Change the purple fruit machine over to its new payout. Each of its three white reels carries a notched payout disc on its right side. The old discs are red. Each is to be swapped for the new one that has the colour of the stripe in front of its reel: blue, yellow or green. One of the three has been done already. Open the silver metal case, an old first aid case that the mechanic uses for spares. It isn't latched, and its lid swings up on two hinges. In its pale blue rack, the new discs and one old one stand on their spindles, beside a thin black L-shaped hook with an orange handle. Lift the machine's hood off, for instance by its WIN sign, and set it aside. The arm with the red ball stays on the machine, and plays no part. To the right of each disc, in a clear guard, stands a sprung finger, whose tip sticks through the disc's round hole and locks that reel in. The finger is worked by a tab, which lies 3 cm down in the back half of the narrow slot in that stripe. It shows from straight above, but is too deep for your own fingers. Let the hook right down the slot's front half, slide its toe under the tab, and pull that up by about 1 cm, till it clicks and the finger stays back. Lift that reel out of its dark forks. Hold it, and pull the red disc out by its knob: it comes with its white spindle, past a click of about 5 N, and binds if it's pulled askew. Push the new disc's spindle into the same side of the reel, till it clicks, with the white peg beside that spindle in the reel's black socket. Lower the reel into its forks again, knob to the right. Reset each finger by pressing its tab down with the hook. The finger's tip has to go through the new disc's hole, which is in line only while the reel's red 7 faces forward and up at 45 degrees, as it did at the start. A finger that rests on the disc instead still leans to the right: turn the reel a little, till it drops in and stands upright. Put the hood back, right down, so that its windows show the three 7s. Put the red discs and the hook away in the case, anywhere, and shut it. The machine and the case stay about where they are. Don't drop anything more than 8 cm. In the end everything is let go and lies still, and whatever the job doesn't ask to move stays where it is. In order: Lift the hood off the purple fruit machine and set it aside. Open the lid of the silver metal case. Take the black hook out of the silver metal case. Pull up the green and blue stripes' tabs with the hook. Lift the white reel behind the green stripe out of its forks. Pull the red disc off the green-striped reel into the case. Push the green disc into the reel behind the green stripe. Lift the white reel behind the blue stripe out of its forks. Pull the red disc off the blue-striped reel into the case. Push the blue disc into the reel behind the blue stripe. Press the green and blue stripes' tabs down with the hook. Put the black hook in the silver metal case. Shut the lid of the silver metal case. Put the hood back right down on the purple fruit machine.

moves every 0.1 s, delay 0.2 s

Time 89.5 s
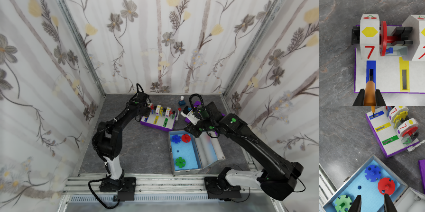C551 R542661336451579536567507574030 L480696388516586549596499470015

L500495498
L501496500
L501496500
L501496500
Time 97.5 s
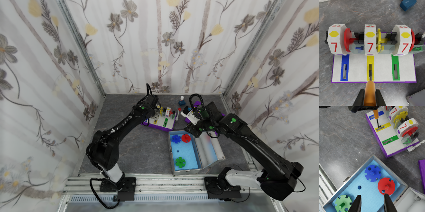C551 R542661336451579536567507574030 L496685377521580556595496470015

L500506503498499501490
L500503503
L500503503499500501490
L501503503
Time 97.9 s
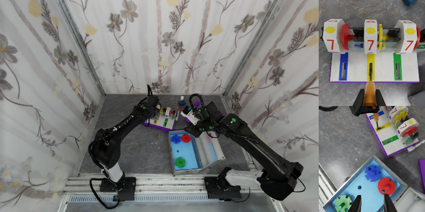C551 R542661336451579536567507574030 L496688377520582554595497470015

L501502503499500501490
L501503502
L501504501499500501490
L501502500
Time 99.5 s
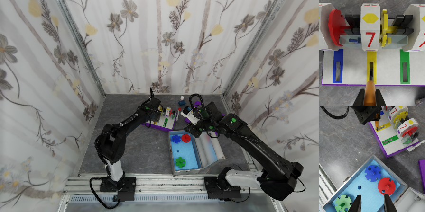C551 R542661336451579536567507574030 L497698378516586549595499470015

L500503497506500498490
L500500497506500498490
L500498498504500499490
hold
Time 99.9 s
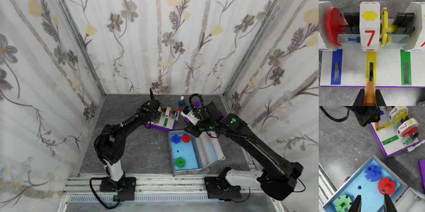C551 R542661336451579536567507574030 L497699378517584551595499470015

hold
L499498498
L499498498
L499498498
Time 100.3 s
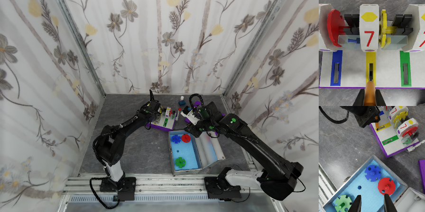C551 R542661336451579536567507574029 L497699378517583553595499470015

L499499498
L499498498
L499498498
L499499498
L499499498
L499499499
hold
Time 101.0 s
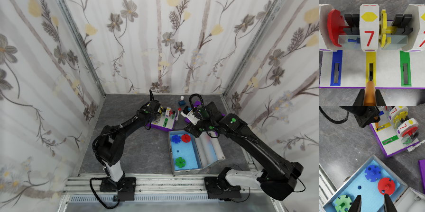C551 R542661336451579536567507574029 L497699378517583554595499470015

hold
L500499499499500500524
L500499499499500500524
L500498500500500500519
L501497502
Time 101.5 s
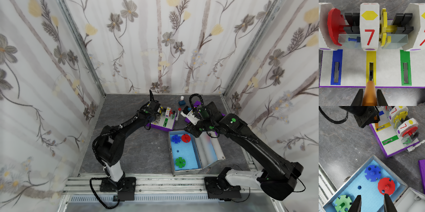C551 R542661336451579536567507574029 L497700377517583552595500470037

L502496503
L502496503
L501487498
L499478493
L497468488501501499509
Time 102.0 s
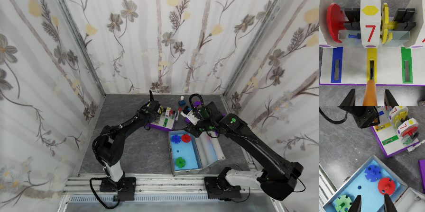C551 R542661336451579536567507574029 L496700377516584552595500470037

L497463486501500499509
L499469488502504502510
L501478489502507506505
L505492495503513511507
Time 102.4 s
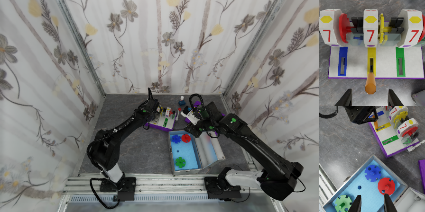C551 R542661336451579536567507574029 L496688373519581555595499470048

L508500502505517515505
L510504508507520517507
L511506512509521518505
L513509516509522519507
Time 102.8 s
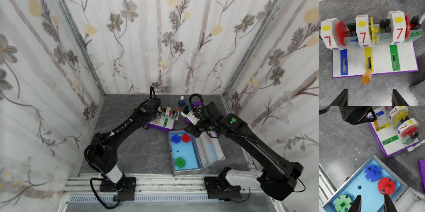C551 R542661336451579536567507574029 L498686371519581555590509457057

L515510518510522519505
L516510518510523518507
L517509518511523518505
L517507519512523517507
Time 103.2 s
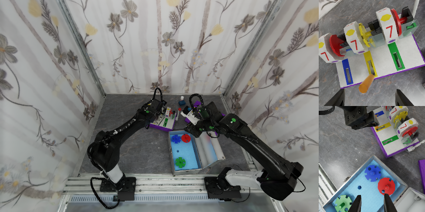C551 R542661336451579536567507574029 L501688373518580557578524442065

L518508519512523517500
L517509519511523517506
L517511518511523518500
L518512517511524518507
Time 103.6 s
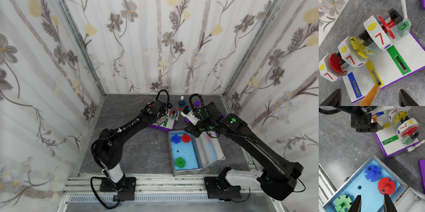C551 R542661336451579536567507574029 L505689376519577561559541430074

L519511517511524518505
L518511517511524518507
L518511517511523518505
L519510517511523517507
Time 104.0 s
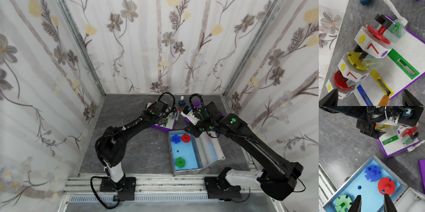C551 R542661336451579536567507574029 L509691380521574563531557423083

L520509517511523517500
L520509517511523516506
L520508517511523516500
L519509516509520514505
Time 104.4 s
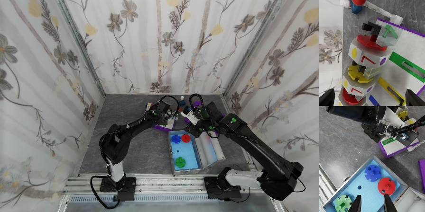C551 R542661336451579536567507574029 L513694383523573565507565424090

L518510516507517511500
L515509513505513508500
L512510512503508505500
L511511511501506503500
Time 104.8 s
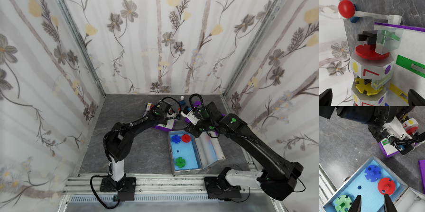C551 R542661336451579536567507574029 L516695387524571567484571431096

L510513511500504501500
L509514511
L508514509
L507511508
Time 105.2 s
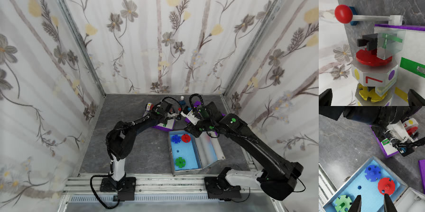C551 R542661336451579536567507574029 L517696388524570567480571432096

L507509507
L507507506
L507508506
L506508506
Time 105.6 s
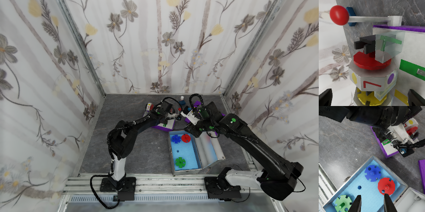C551 R542661336451579536567507574029 L518697389524571566479571432096

L506509506
L505508504
L503504502
L501500502
